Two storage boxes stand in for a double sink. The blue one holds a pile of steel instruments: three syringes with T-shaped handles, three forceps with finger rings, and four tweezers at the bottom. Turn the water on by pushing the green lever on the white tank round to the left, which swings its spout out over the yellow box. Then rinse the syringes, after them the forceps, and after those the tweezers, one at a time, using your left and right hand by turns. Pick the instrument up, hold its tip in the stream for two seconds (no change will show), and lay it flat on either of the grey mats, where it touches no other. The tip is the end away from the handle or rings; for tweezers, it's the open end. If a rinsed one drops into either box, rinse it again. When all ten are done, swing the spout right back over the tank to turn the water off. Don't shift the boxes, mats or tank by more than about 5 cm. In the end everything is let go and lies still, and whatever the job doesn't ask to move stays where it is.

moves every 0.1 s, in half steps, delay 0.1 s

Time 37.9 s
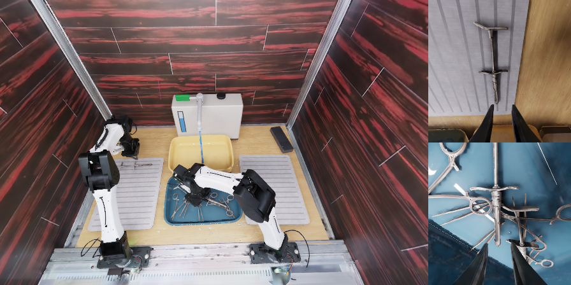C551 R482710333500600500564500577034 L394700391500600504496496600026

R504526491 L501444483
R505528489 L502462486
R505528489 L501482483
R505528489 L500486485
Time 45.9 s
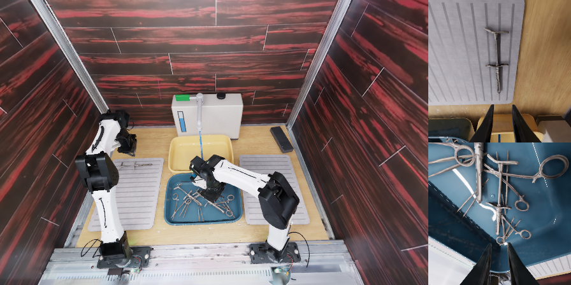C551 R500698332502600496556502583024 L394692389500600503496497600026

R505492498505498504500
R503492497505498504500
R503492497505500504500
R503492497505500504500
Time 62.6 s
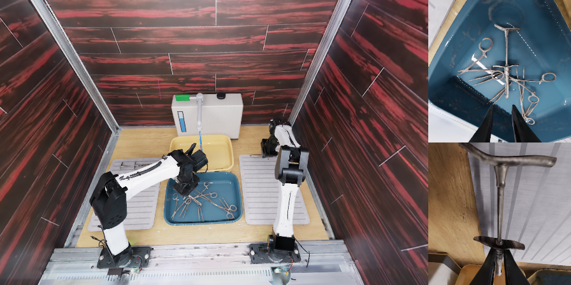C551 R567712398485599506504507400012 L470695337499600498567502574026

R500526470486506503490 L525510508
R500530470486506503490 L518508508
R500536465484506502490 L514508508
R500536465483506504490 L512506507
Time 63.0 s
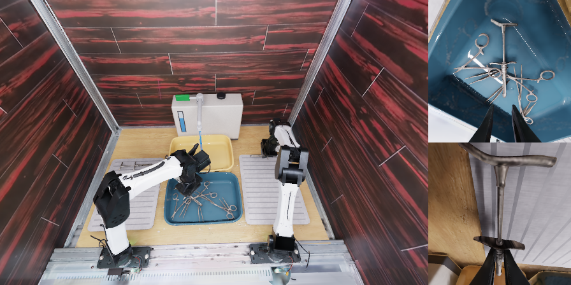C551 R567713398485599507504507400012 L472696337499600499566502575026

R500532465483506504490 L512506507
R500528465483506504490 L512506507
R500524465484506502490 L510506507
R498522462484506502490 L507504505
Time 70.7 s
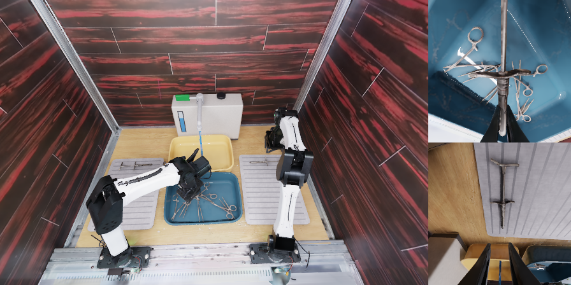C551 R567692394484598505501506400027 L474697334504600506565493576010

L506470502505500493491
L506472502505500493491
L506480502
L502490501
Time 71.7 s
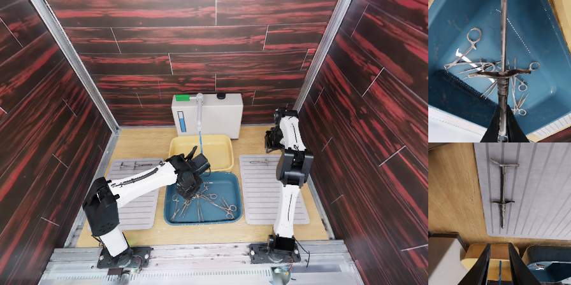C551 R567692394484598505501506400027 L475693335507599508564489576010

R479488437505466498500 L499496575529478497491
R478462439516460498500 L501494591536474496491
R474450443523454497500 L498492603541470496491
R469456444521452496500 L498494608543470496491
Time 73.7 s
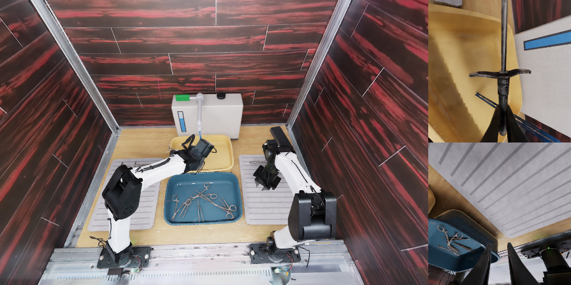C551 R550692340484599496579510439024 L474688387487563576518426565010

R496488472506482496500 L491506531511490500491
R496488474503484497500 L494508526508492501491
R497490475503484497500 L495510522506494500491
R497490475503484497500 L493514521506494502491
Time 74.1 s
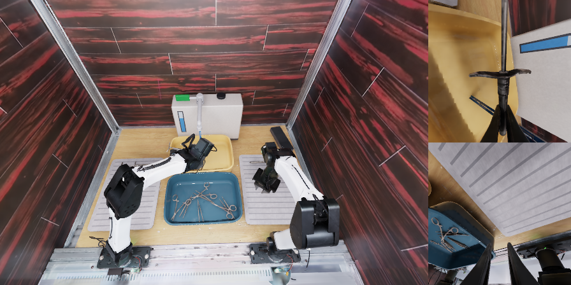C551 R549692337485599497582511444024 L473687389485561578516424563010

R496490474503484497500 L494518519506496502491
R497488477504486495500 L493516517
R500488485504490495500 L495508511
R503490488503492497500 L497504503
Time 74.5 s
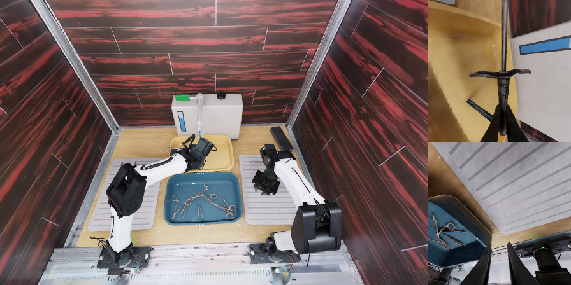C551 R548691334485599497585511449024 L473688392484559579514422561010

R504490491502494496500 L498504499
R504492491502494496500 L500508496
R503490493502494496500 L498508495
R502492494 L498510495
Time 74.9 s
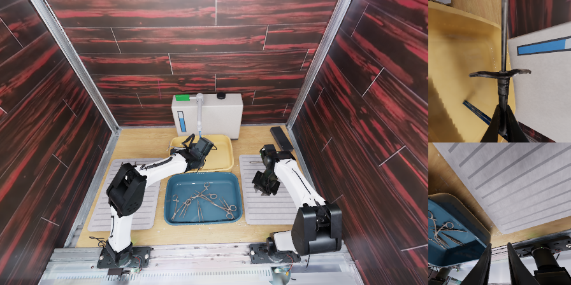C551 R548691333486599497586511450024 L473688393484558580514421560010

R502494496 L498508495
R501496498 L500506496
hold
hold
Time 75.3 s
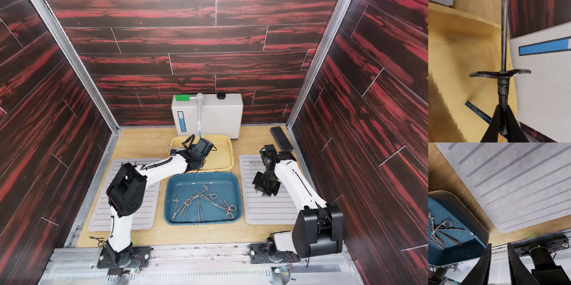C551 R548691333487599497587510452024 L473689392483558579515422561010

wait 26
L475502492492498499491
L451504483484498497491
R485502500502486501500 L427502473476498494491
R470502498503470499500 L412486472473498491491
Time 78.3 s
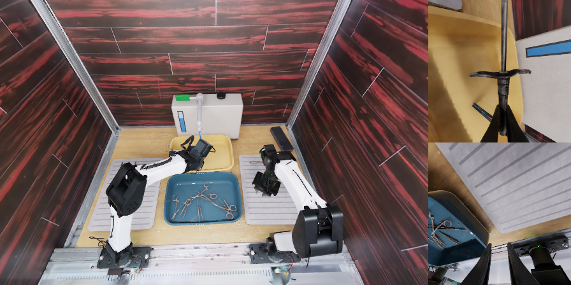C551 R548690333487599497588510453024 L469693390482563575516426566010

R460504496504458500500 L415468471478498486491
R460504498505452498500 L421468467478500486491
R463506500505452498500 L424480464474502489491
R463508500504450495500 L423490461472504490491
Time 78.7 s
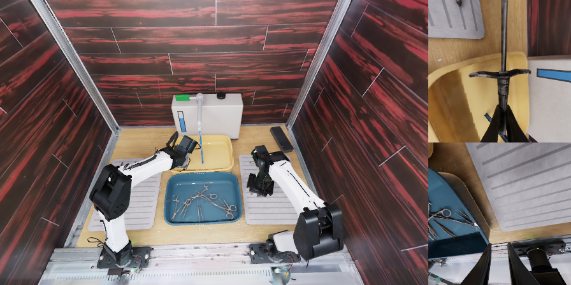C551 R542690331487599496594511468024 L456692387482572567511434574010

R464510502504450495500 L423492461470504489491
R464514502502448494500 L422490458470504489491
R464514502502448494500 L424488459472506490491
R464514502502448494500 L425488457472506490491
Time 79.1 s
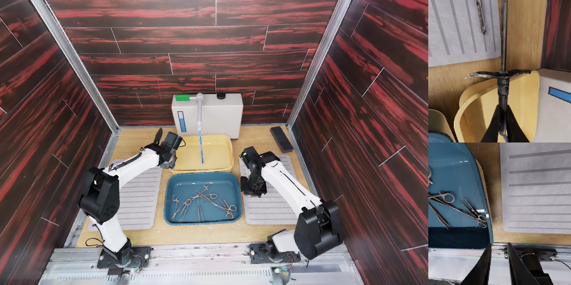C551 R535691330489599496599511497024 L440693382484583553505447585010

R464514502504448495500 L425490456471506492491
R464516502504448495500 L425490456469506491491
R464516504504448495500 L426492454469508491491
R464516504504448495500 L427488456472508490491
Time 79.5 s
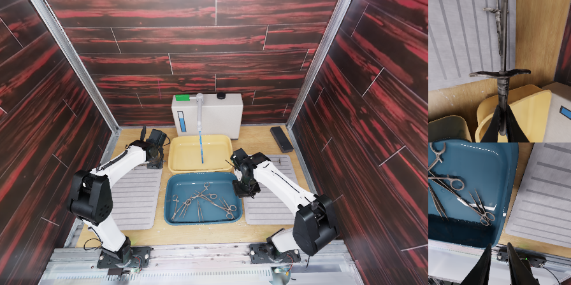C551 R528692329491600495597510523024 L426694377486591538502462592010

R464516504504448495500 L430492460472508488491
R462518503504448495500 L436496462472508488491
R462518503504448495500 L444510468472506488491
R462518503504446495500 L451526473472506488491
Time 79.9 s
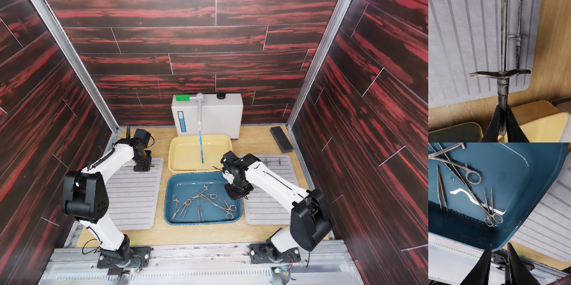C551 R522693329494600495588508547024 L413696372489597523499476597010

R462518503504446495500 L460550477471506488491
R464518504504448495500 L465564479470506489491
R474518504502462494500 L480544485478506491491
R476518505502464494500 L488538488482506492491
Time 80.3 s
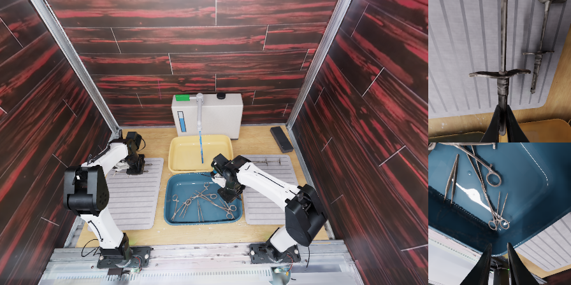C551 R516694329496600496573506568024 L405705368493599509498491600010

R478516506502466496500 L490530492483504493491
R476516505502466496500 L488534493483504493491
R485516505502476496500 L491520496489502495491
R483516504502474496500 L494512498493502495491
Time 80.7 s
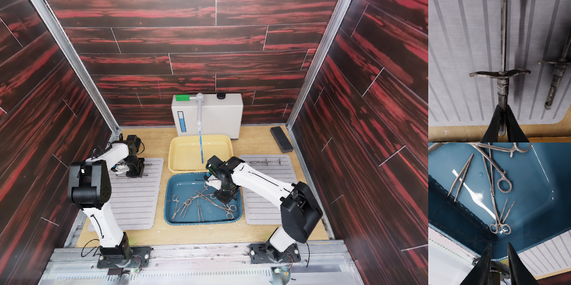C551 R512695329497600497562504579024 L403711367496600500499500600010

R482516501502472496500 L497506501
R478518501500470496500 L497508501
R482516501500474496500 L497510501
R490514504500482496500 L498516499
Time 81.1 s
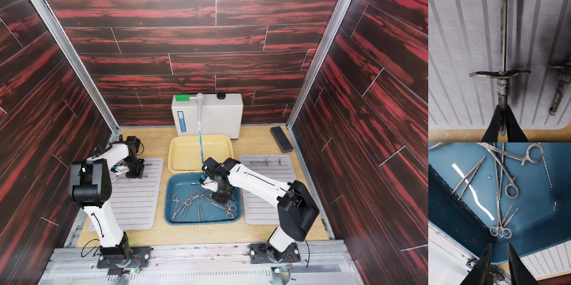C551 R509696328498600498551503586024 L402713367496600499500501600010

R497512503500490496500 L499520497
R500512504500494496500 L500524496
R501512503 L500522496
R501514503 L500516496
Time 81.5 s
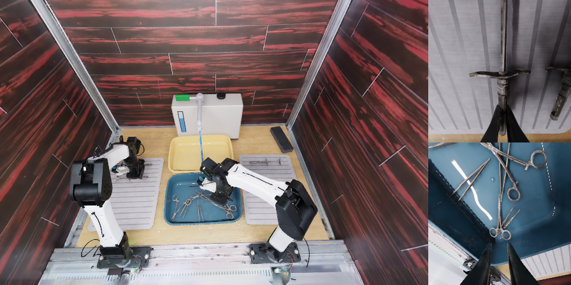C551 R508696329498600499548502588024 L402715367496600500500500600010

R499514502 L500508496
R499512502 L500506496
R500506500 L498506495
L499506493
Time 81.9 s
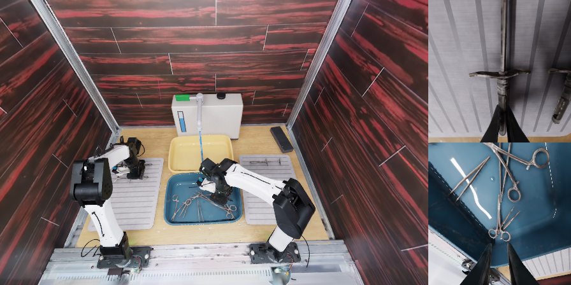C551 R508698329499600498547502589024 L402716367496600500500500600010

L499504493
L500504494
L502502496
L502502496
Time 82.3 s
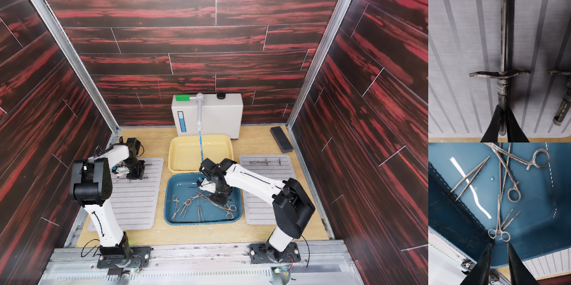C551 R508698329500600498546502589024 L402716367497600499500501600010

L502502496
L502502496
L502502496
L502502496
L502502496
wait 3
R494524504 L501500498500500500518
R485546509 L501500498500500500518
R480566511498502499505 L501500498500500500514
R480578511498502499505
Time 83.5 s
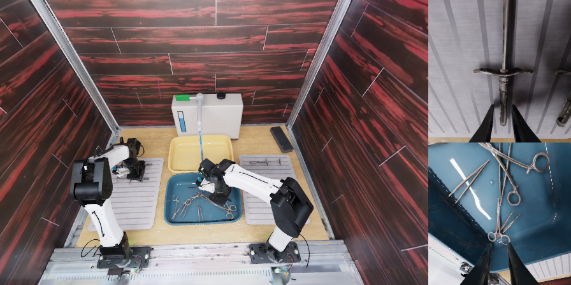C551 R506701330500600498546502589024 L402717366498600498500502600026

R484568508 L498482504
R486556507 L497468503
R491542505 L498442504
R495536502 L498416510
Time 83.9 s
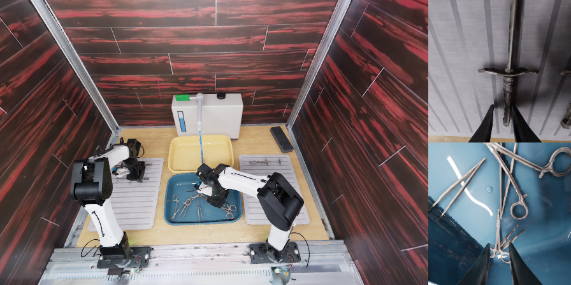C551 R504710331500600498545502589027 L402717365498600496500504600026

R498530499 L497390516508500501500
R501528498 L496376514510500502500
R502524496 L497386507510500502500
R504526495 L498396499508500501500
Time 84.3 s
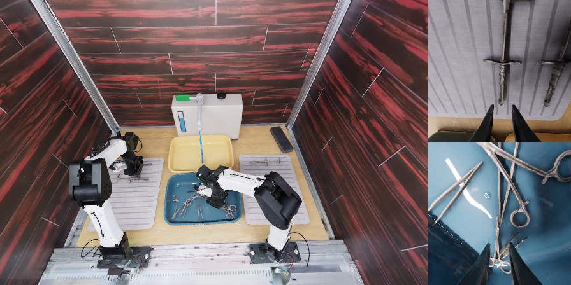C551 R504714332499600499545501589027 L402706367498600496500504600026

R505526493 L498404495
R505530493 L499426497
R505530493 L498442499506500500500
R504530495 L498458499506500500500
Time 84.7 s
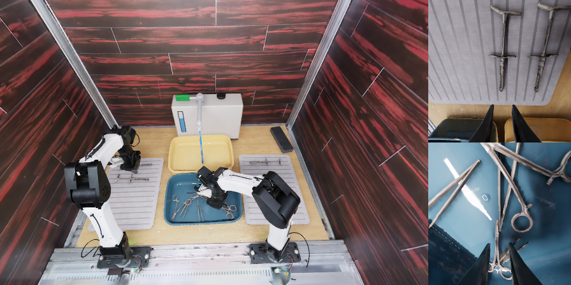C551 R504716332499600499545501589027 L402697367498600496500504600026

R504530495 L498464504508500501500
R505524493 L498464510510500502500
R505518493 L497466512512500503500
R505512493 L497468512512500503500
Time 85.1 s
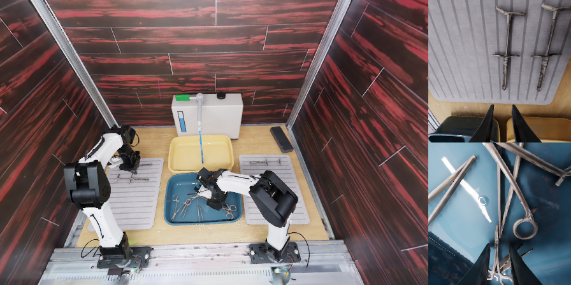C551 R503719332499600499545501589027 L402695366498600494500506600026

R505510493 L498478506508500501500
R508510492 L498488504
R508510492
R507510494496502498473
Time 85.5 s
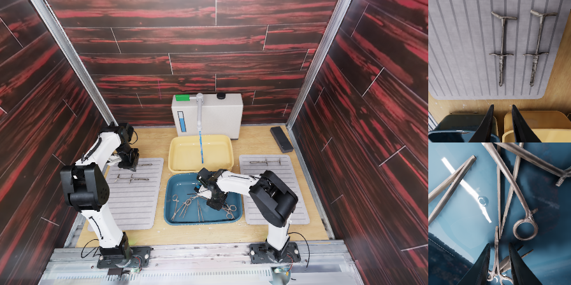C551 R503719332499600499545501589027 L402692367498600499500501600026

R504506495498502499473
R502504496498502499489
R502504496
R502504496
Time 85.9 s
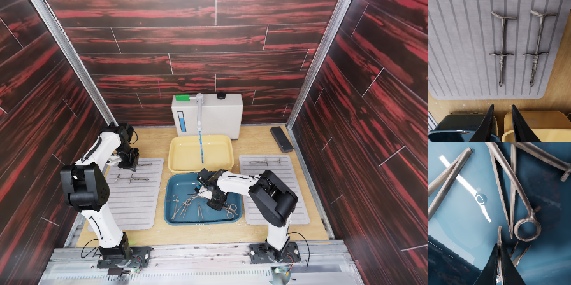C551 R504720332500600499546501589005 L402691367498600499500501600026

R502504496
R502504496
R502504496
R502488496
R502474496
R502448496
R501424498
R496400505
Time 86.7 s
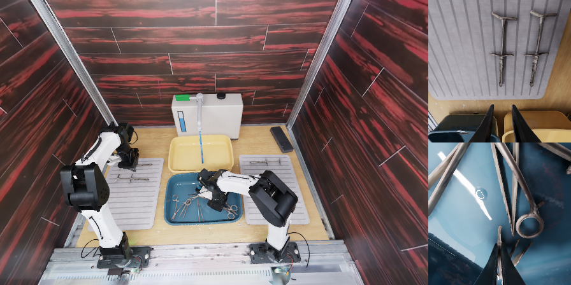C551 R505719331502600497547502588005 L402691367498600499500501600026

R491390507504500506496
R497394503504500506496
R501408498
R503430497
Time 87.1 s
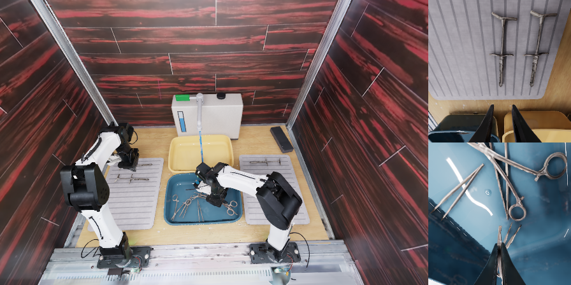C551 R504708332501600498547502588005 L402691367498600499500501600026

R503436499
R500438500
R497436503506500507496
R496436505506500507496
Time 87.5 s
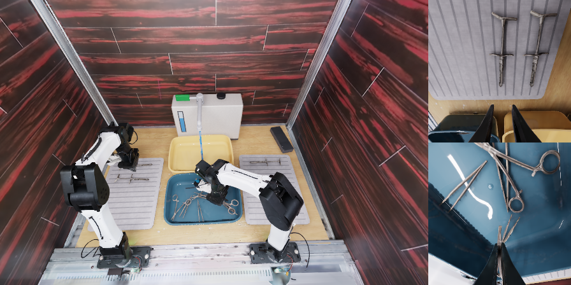C551 R505703331503600496547502588005 L402691367498600499500501600026

R496438505506498507496
R496440505506498507496
R497442503506500507496
R497446503506500507496
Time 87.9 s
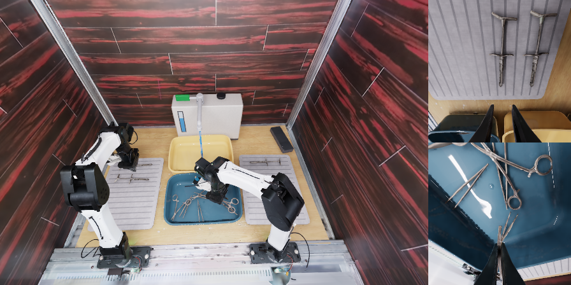C551 R505700331503600496547502588005 L402691367498600499500501600026

R497450503508498508496
R497454503507498509496
R496456505507498509496
R496458505507498509496
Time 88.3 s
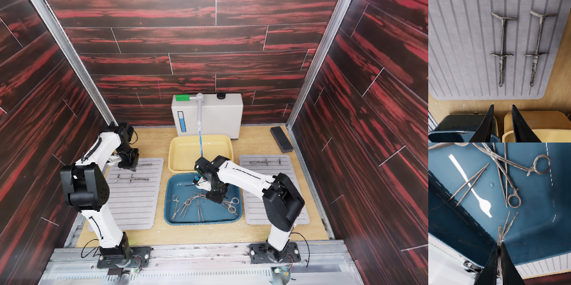C551 R505699331504600495547502588005 L402692367498600499500501600026

R496460505508500508496
R496464505506500507496
R497478503505500504496
R499494502
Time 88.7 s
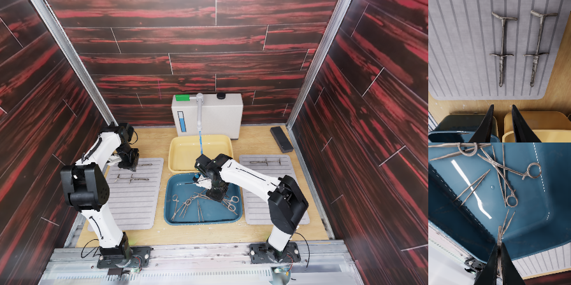C551 R504694331500600498547501588005 L402692367498600498500502600026

hold
hold
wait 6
R495502526510496496496 L510500487500514500500
R492500551521492491496 L521500472500530500500
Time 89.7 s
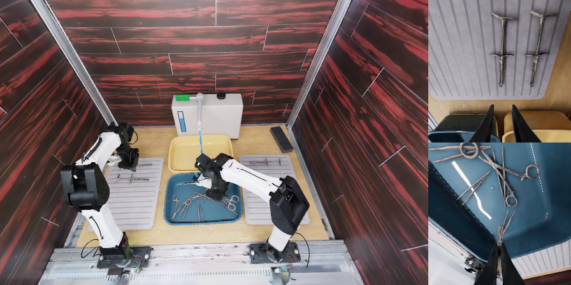C551 R504693331500600499547501588005 L402692367498600498501502600026

R487498577531490489496 L531498457500544500500
R482496594540486487496 L537490448502550501500
R483496601543484486496 L542478452507554499500
R484494606546484484496 L541478454507554499500
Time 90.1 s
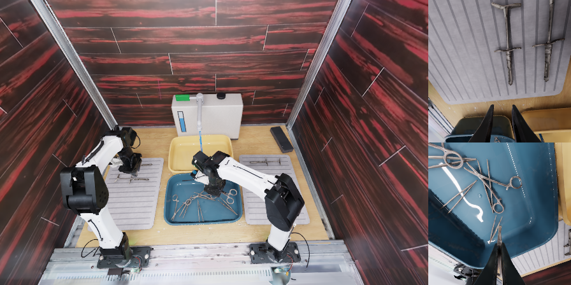C551 R502693340504599511543488589005 L405694361498600496519505598026

R483494608546484484496 L540484452504554500500
R482492610546486484496 L540488452504556500500
R482490610548486483496 L539488449504556500495
R483488612548486483496 L536488450504556500495
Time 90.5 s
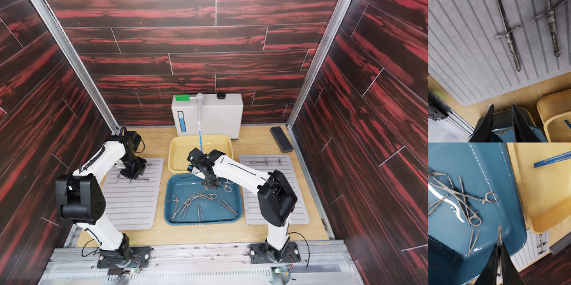C551 R500693353509595530535469588005 L411692354498600497544504590026

R482486614550486484496 L535488452504556500500
R482484616550486484496 L537490453504556500500
R481482618550486484496 L536490450503554499500
R483480619549488486496 L536490450503554499500
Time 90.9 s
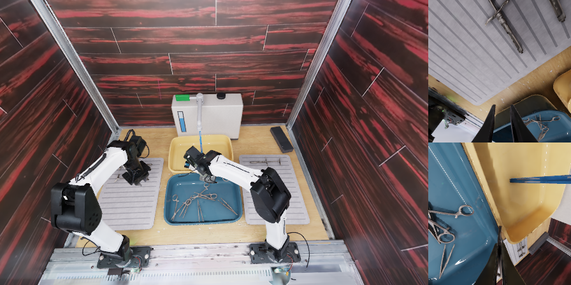C551 R497693366513586549524450583005 L416692347498600497566504575022

R487480592541492491496 L524490463505538498500
R488478584538494492496 L522492464503534499500
R489480578536494491496 L518494467503532499500
R492488575533494490496 L521496465503532499500
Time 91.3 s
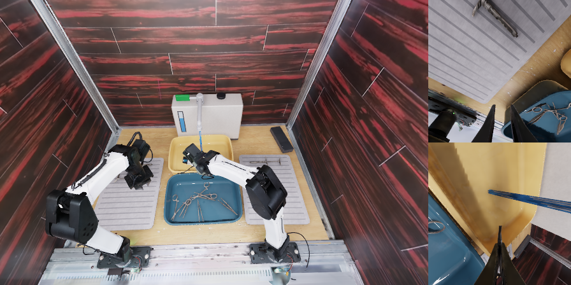C551 R495692376513578562518437576005 L419691343498600499579503562022

R497494564526496489496 L518496468503526499500
R501496555524498490496 L511494479503516499500
R500496546520500493496 L506494485503510499500
R502498542520500493496 L504496486
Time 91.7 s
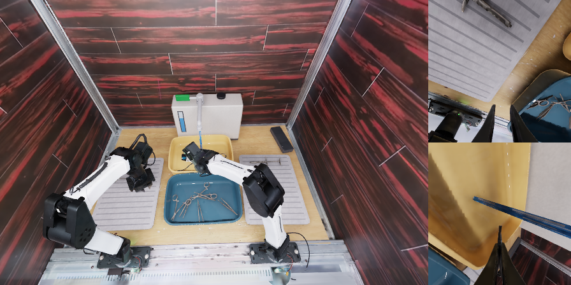C551 R493690384513569571512428568005 L422691340498600499586502551022

R503502538518500494496 L504496486
R506504537516502494496 L504496486
R506504537516502494496 L504496486
R505504535516502494496 L504496491
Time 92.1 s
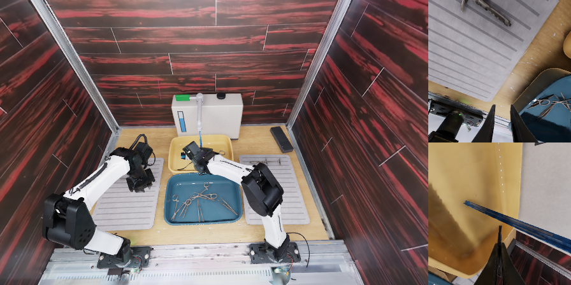C551 R492689388512565575510424564005 L422691340498600499587502550022

R507504529513502495496 L502496494
R508504523510504496496
R509506519508504497496
R511508515505504498496
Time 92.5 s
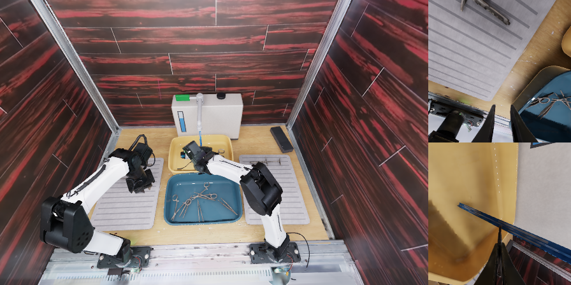C551 R492689390512562578508422561005 L422690339498600500587501549022

R511508515505504498496
R511508515505506498496
R508508512505504498496
R506506507
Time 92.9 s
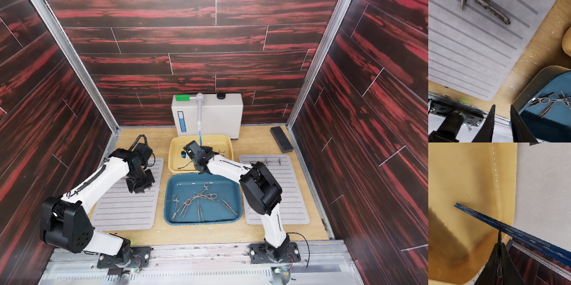C551 R493690391513561578508421560005 L422690339498600500587502549022

hold
R499496502
R499496502
hold
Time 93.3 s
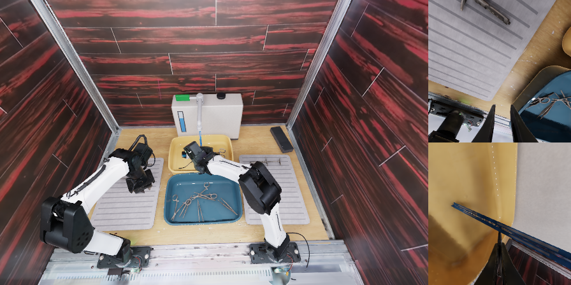C551 R493690392514560579508420559005 L422690339498600500587502549022

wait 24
R525500493491500501496
R549502486483498504496
R574504479476496505496 L517502501500514500500
R586498471472494505496 L534502501498530499500
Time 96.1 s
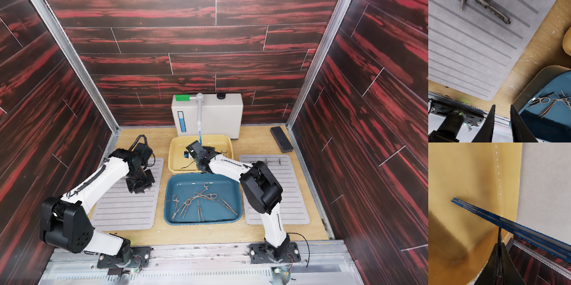C551 R496692392515562577508422562005 L422690339498600500587502549022

R582494465471490507496 L547504502498542499500
R575500462468488508496 L550504506498548499500
R574510458466486508496 L552506511498548499500
R572514457465486507496 L553506514498550499500
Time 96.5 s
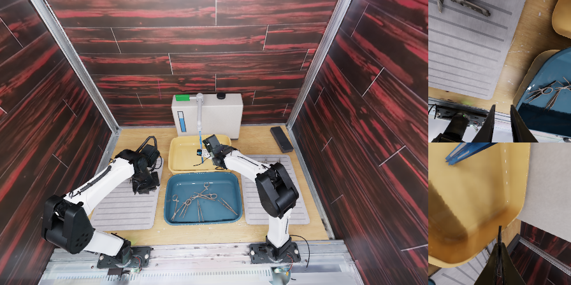C551 R513690390513573567511432572005 L429690337498600500596502529022

R573516455465486505496 L554508516498550499500
R571514454465486507496 L554508516501550498500
R572514452465484507496 L556508517501550498500
R573512450465484507496 L556508517501550498500
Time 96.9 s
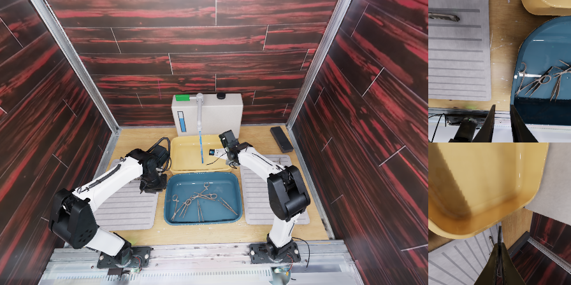C551 R527691387510583555512444582005 L437691337498600499600502504022

R571514450465484507496 L559508520501552498500
R568514446462484508496 L559510519502552496500
R566514447462482508496 L559512519502552496500
R567508450464482509496 L559512519500552496500
